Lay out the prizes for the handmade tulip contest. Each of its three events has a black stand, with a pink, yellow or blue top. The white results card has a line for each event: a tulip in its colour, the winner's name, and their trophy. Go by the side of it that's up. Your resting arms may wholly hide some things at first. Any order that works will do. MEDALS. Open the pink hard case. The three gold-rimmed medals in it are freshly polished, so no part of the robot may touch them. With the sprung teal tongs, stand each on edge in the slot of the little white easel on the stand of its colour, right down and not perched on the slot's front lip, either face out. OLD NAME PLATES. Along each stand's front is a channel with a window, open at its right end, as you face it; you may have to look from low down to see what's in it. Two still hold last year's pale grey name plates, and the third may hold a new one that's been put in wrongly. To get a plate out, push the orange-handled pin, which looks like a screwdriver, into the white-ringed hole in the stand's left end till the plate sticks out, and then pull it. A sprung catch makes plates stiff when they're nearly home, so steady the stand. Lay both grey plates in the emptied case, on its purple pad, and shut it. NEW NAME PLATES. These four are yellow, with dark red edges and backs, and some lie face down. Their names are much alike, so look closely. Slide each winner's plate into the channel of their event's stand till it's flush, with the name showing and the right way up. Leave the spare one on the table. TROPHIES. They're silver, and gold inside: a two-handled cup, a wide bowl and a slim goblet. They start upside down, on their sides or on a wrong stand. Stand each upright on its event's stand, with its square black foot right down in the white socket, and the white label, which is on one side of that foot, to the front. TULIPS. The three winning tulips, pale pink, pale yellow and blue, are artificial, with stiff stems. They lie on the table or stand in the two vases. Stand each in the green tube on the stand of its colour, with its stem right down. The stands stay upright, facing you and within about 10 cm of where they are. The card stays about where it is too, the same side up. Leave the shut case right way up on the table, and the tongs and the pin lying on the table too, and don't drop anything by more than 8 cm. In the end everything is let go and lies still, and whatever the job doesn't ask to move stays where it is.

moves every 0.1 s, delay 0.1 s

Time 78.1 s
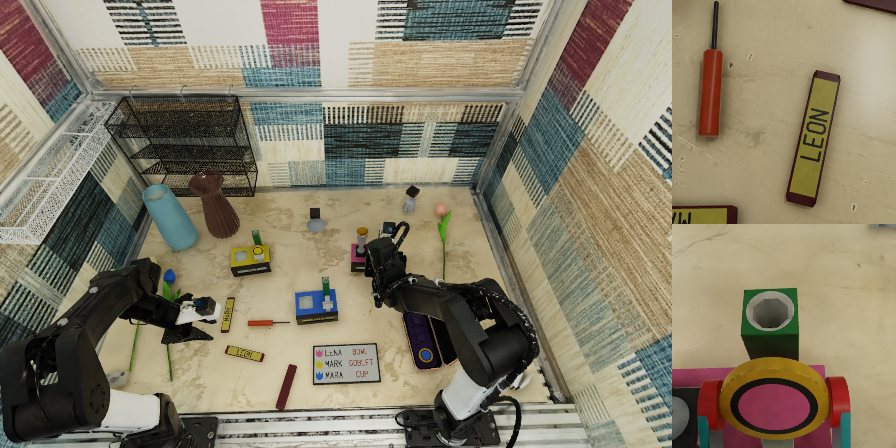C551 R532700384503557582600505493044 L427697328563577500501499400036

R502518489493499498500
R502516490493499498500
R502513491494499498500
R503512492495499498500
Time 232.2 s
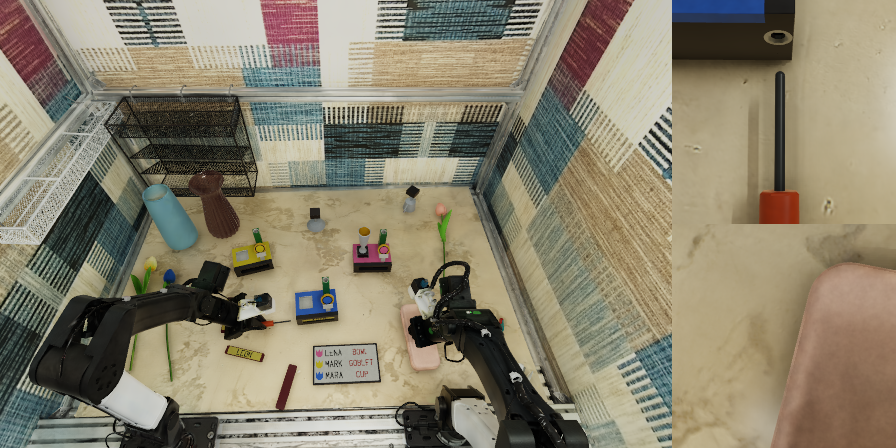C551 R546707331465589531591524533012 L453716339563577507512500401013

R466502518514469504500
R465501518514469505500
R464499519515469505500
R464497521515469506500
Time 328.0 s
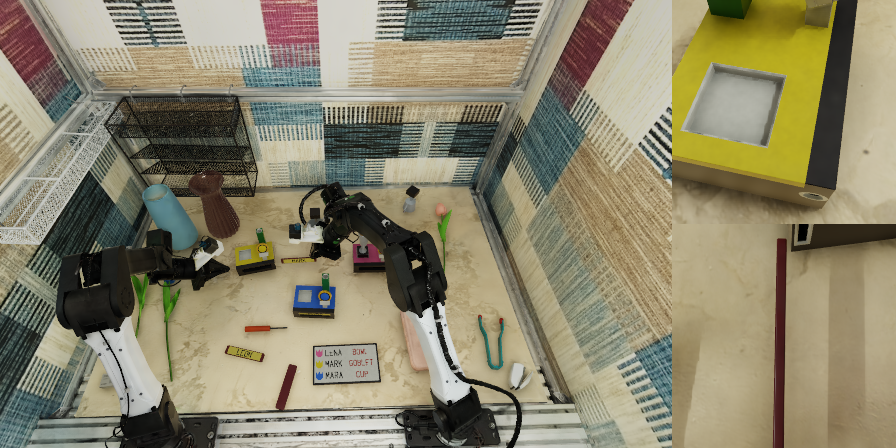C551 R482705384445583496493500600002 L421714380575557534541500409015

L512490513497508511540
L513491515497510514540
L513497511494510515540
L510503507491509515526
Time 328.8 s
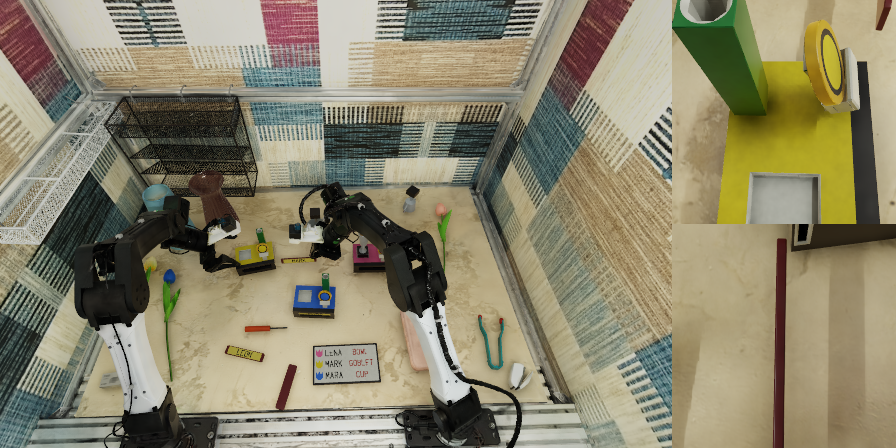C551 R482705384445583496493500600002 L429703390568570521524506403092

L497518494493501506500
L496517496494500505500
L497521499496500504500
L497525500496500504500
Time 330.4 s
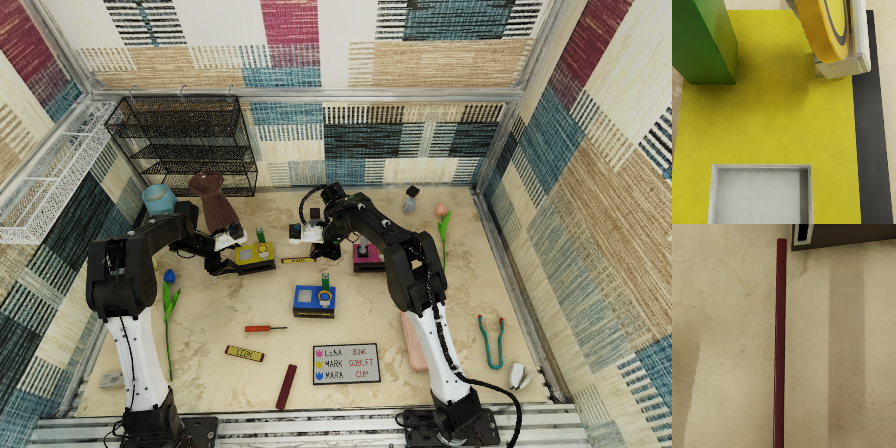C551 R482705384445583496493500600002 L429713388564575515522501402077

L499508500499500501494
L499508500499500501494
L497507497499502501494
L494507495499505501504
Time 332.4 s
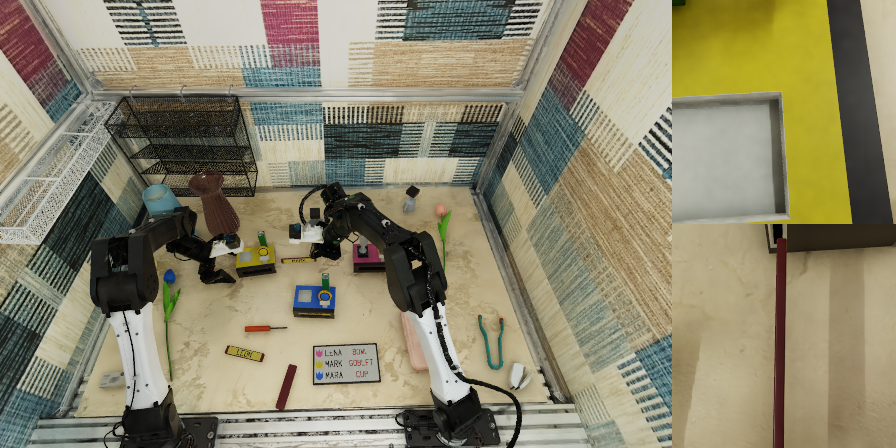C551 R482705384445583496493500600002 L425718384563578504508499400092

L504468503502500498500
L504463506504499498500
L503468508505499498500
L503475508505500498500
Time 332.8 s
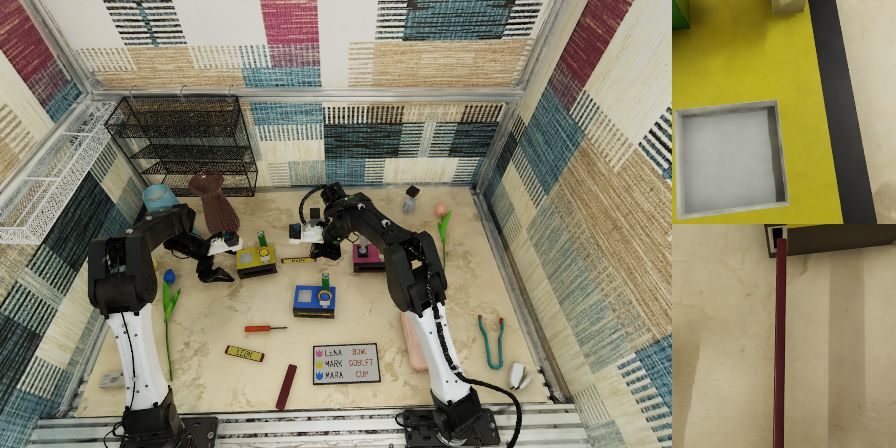C551 R482705384445583496493500600002 L426713382563578503508497400092

L498482503506493493500
L493485498507486489500
L490485494508481484500
L485484498510478483500
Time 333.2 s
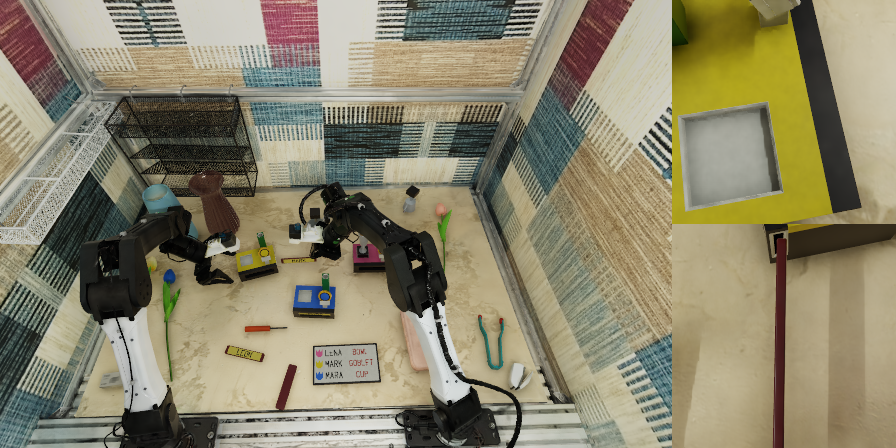C551 R482705384445583496493500600002 L425711378566575506514496401092

L485483504513478482494
L487483506514479483494
L492482512514485487488
L496487518513491491488
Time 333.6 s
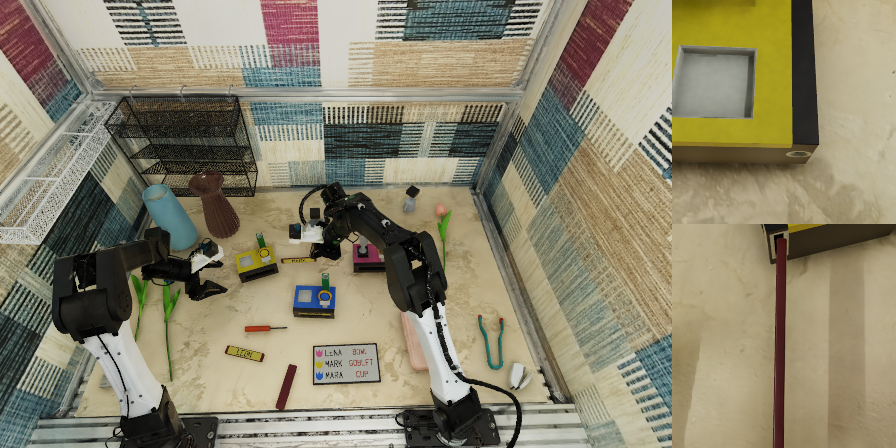C551 R482705384445583496493500600002 L420712372573565523535493407085

L499491521512495494488
L499496517510497496488
L499497512507498496488
L499499511506498497488
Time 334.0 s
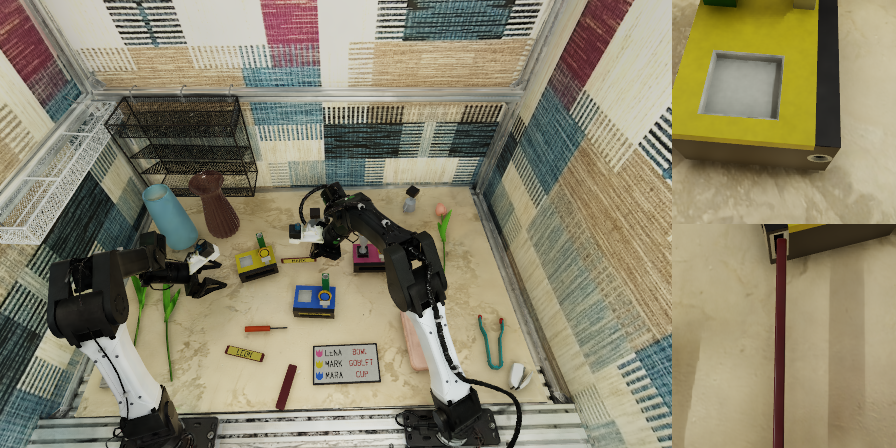C551 R482705384445583496493500600002 L420711374574561530540497408066

L499502509505499497488
L499505508505499497488
L500507508504499497488
L500508507504499497488
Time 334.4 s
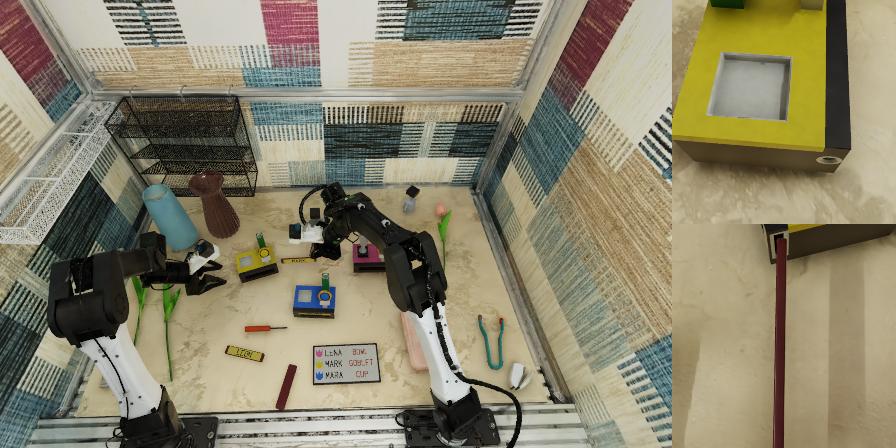C551 R482705384445583496493500600002 L420712374574560531540498409048

L500505507504499497488
L500502507504499497488
L499500508504499497488
L500500507503499497488
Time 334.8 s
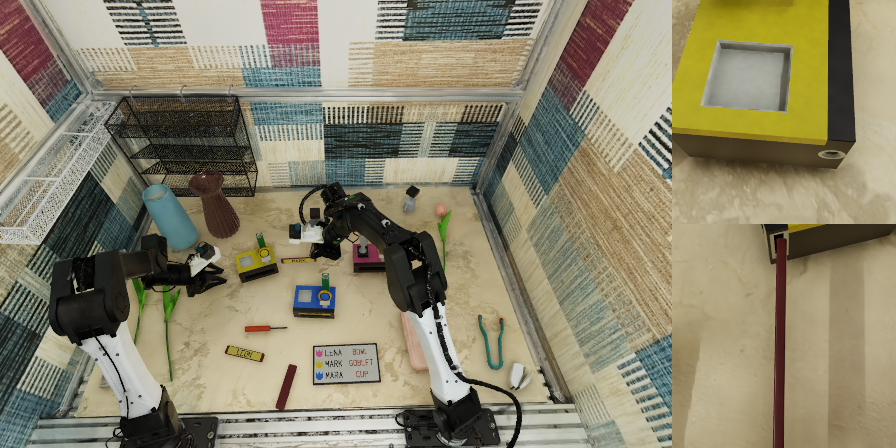C551 R482705384445583496493500600002 L420714374574560532541499409030

L500500507503499497488
L500500507503499497488
L500499505503499497490
L499499504502500498492
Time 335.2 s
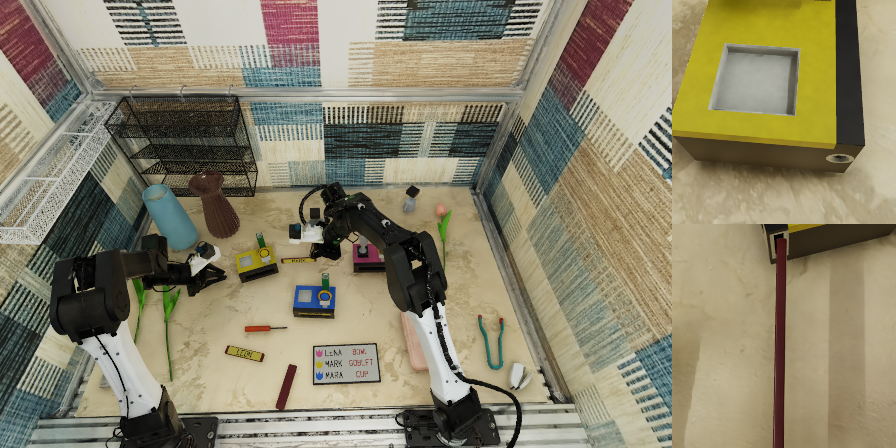C551 R482705384445583496493500600002 L420714376574558533541500409012

L499499502501500499494
hold
L500498502
L500498502
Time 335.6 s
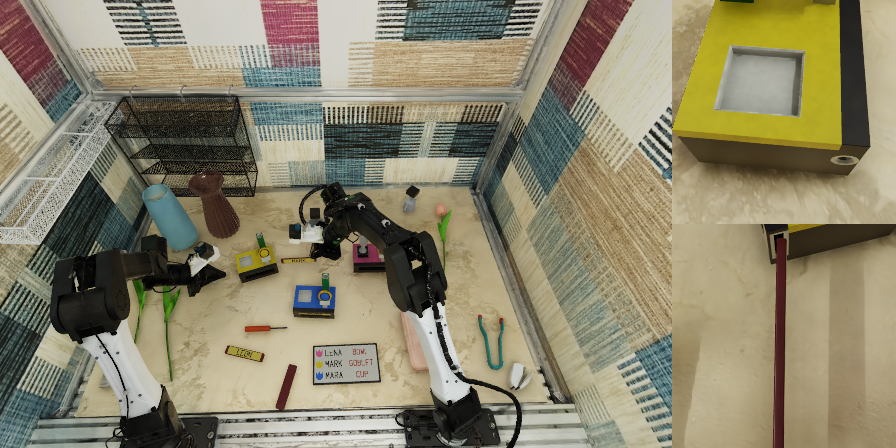C551 R482705384445583496493500600002 L420714376575557534541500409000

L500498502
L500498502
L500498501
L500498501
L500499501
L500499501
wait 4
L505499502498502504540
L510497505497504508540
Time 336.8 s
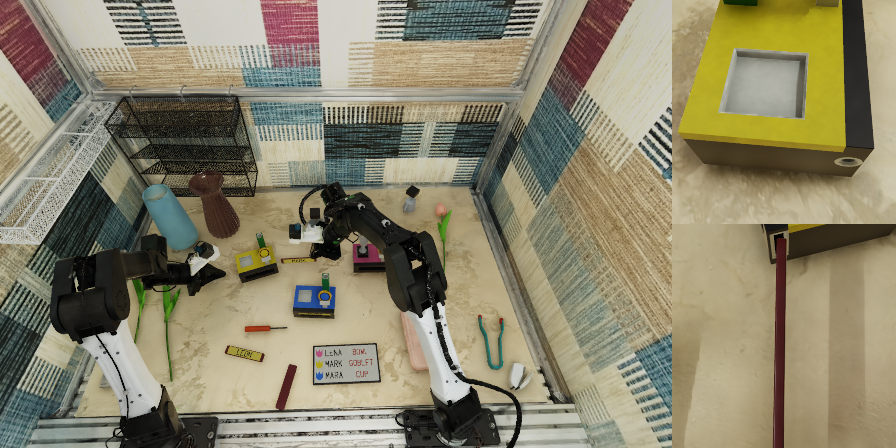C551 R482705384445583496493500600002 L419714377575557534541500409018

L511497507495505512540
L513499505493505514540
L510502503492504515540
L508504501491503516525
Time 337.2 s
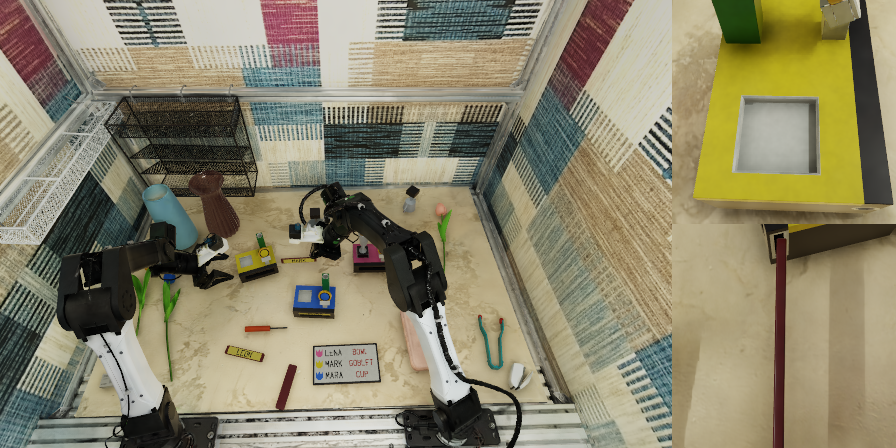C551 R482705384445583496493500600002 L425710381571565528535503406083

L503506498492502513509
L499509495493500509500
L495511493494499505500
L494510494495498504500
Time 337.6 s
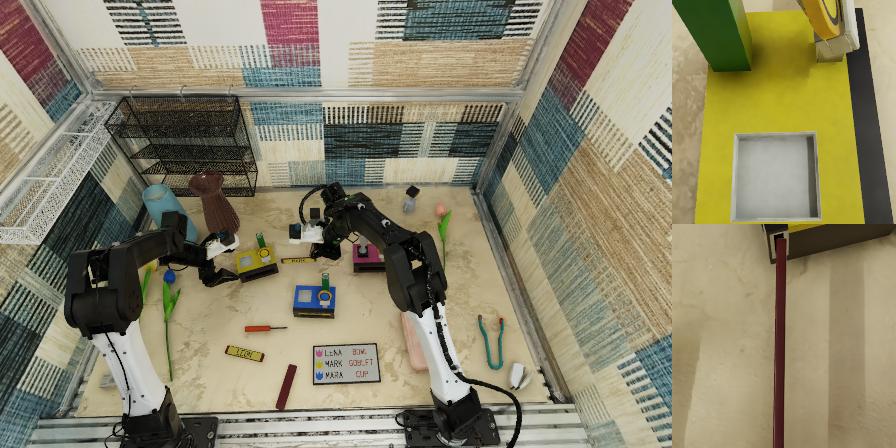C551 R482705384445583496493500600002 L427710382566571524531503405092

L495509496496498503500
L495508497497498503500
L500509498497499502500
L506510500
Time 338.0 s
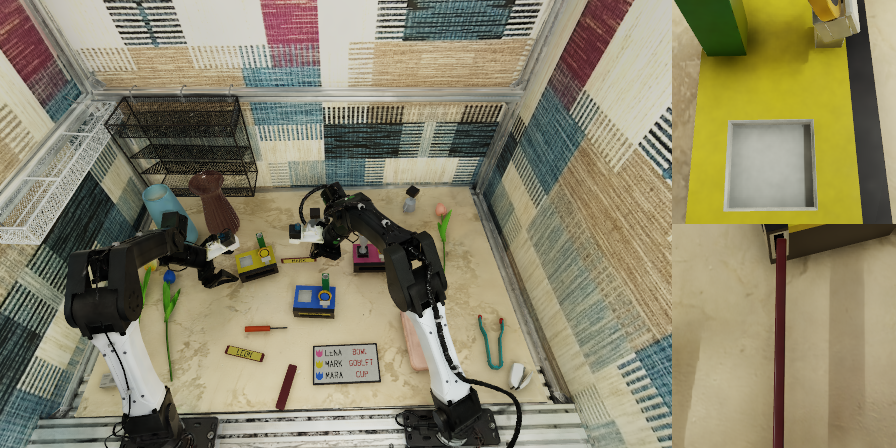C551 R482705384445583496493500600002 L426711381564573523532502405092

L507508501
L509506502
L510504503
L511504505
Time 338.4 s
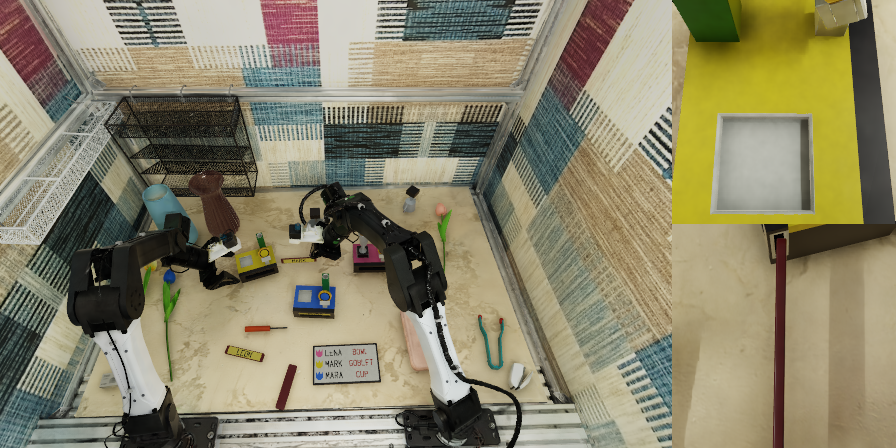C551 R482705384445583496493500600002 L427713381564574521533499406092

L511505505
L510506505
L510505506
L508505505
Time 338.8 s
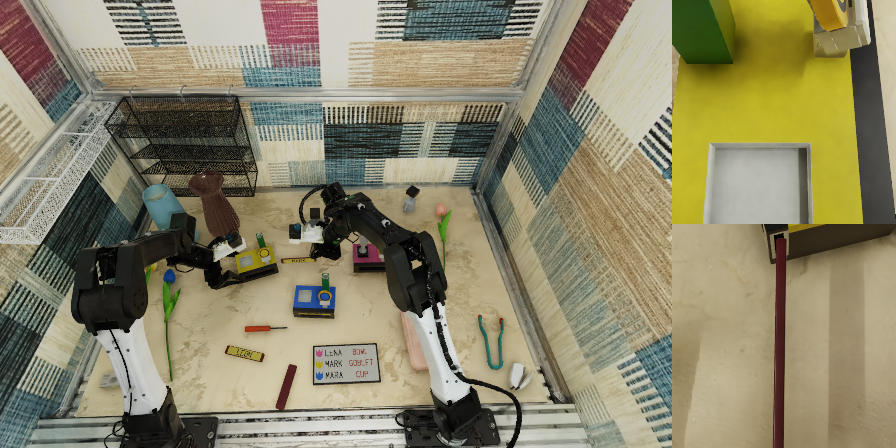C551 R482705384445583496493500600002 L430714381564574521533499406092

L506504504
L504502503
L503501502
L503501502
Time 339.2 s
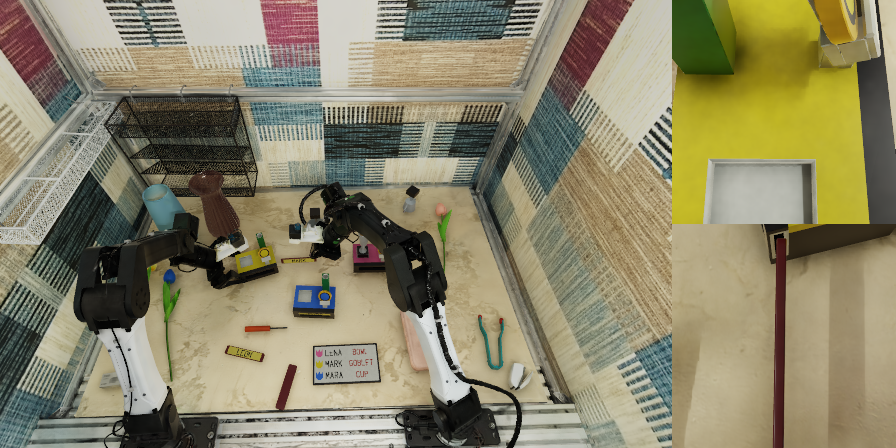C551 R482705384445583496493500600002 L431715382564574521533499406092

L503501502502500500495
L503502501502500500495
L502502500501500500492
L501501499500500500492
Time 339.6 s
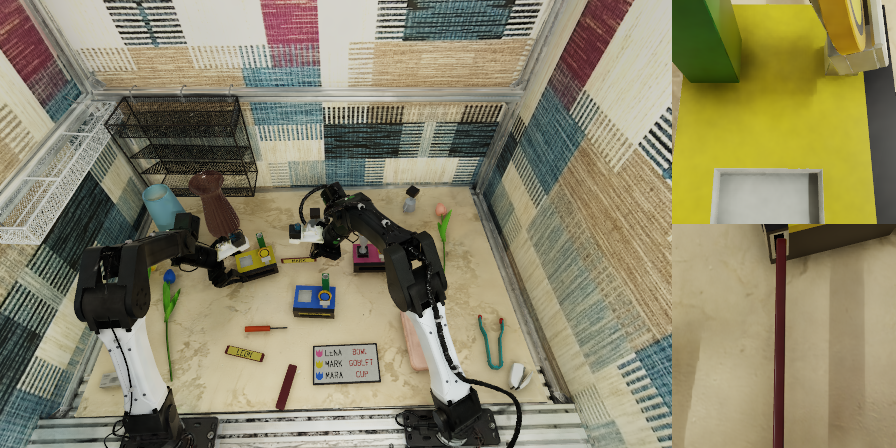C551 R482705384445583496493500600002 L432715383564574522533500406086

L500499500500500500492
L500499500500500500492
L500500499500500500492
L500500500500500500492
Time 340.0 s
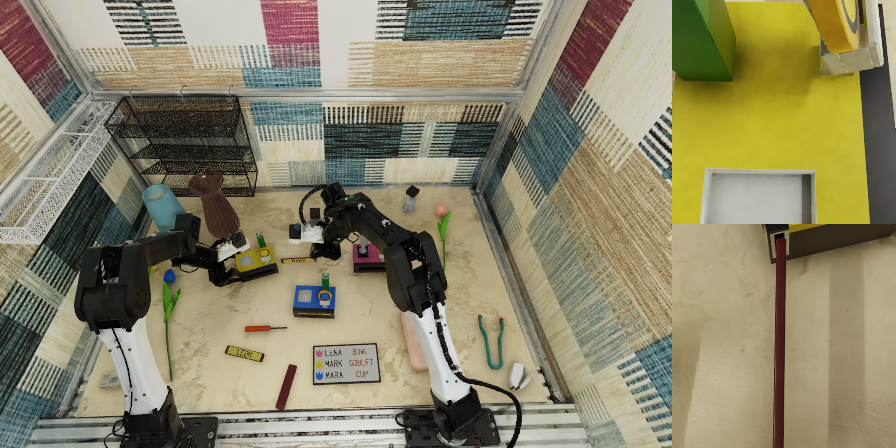C551 R482705384445583496493500600002 L432715383564574522533500406077

L499500500500500500495
L500500500500500500495
L500500500500500500506
hold
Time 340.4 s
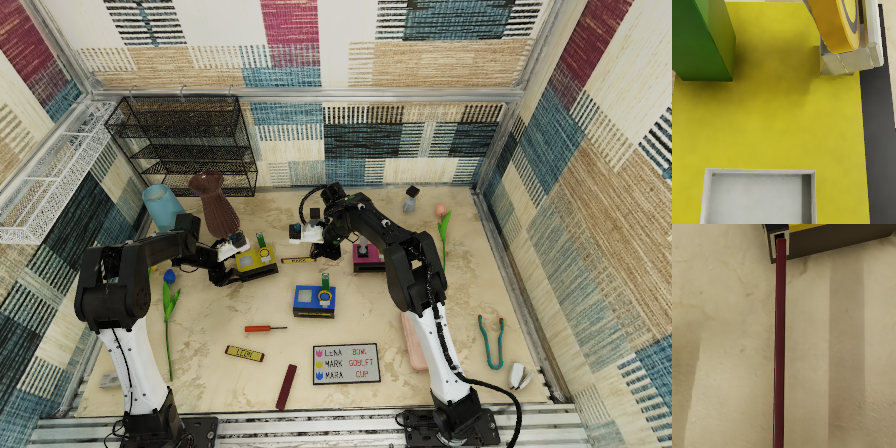C551 R482705384445583496493500600002 L432715383564574522533500406077

hold
L500499500
L497499501500506500500
L494499502500512500500
L495499502500514500500
L494499499500518500500
L492499496499521500500
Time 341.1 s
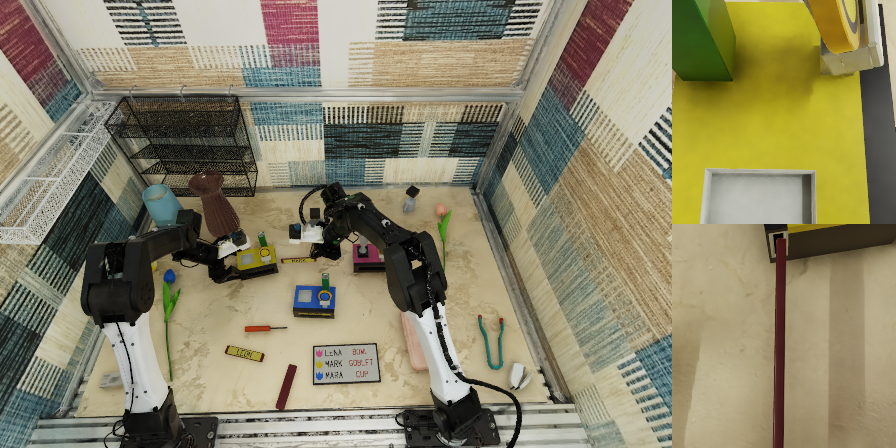C551 R482705384445583496493500600002 L432715384565574517524501403077

L493499496499517500500
L494499492498511500500
L495499489498506500500
L496499491498504499500
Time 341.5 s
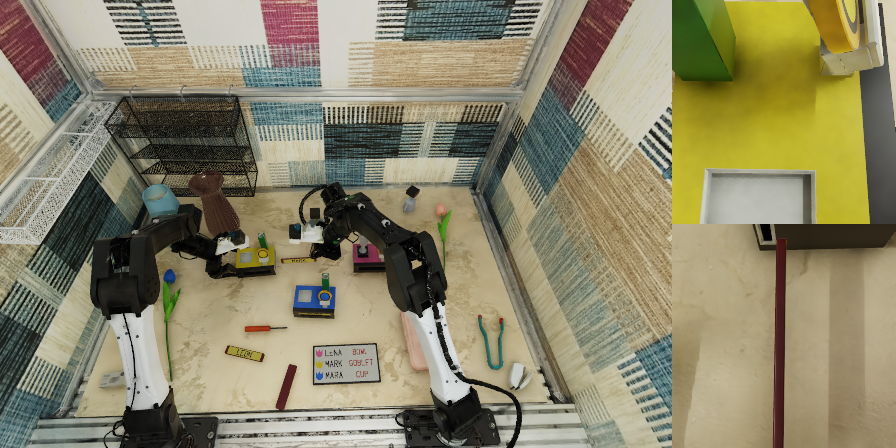C551 R482705384445583496493500600002 L431715385567574509510502401077

L497499493498503499500
L498499494498502499500
L498499496
L499499498
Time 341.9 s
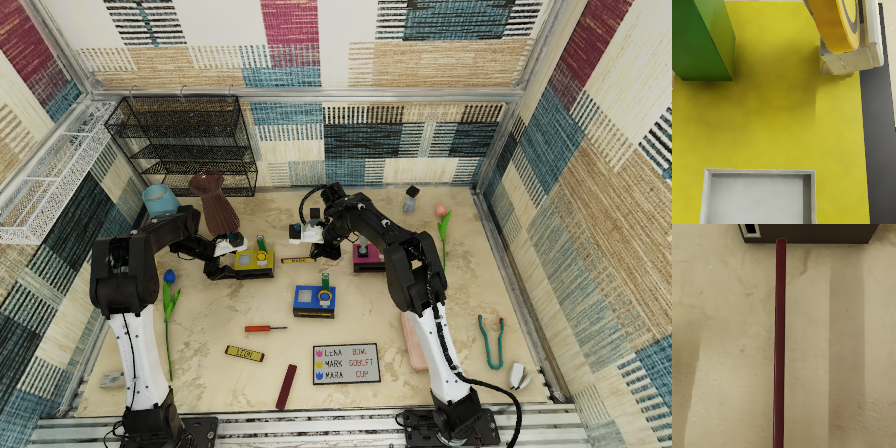C551 R482705384445583496493500600002 L430715384567574506508501400077

hold
hold
L501499501
L502499501
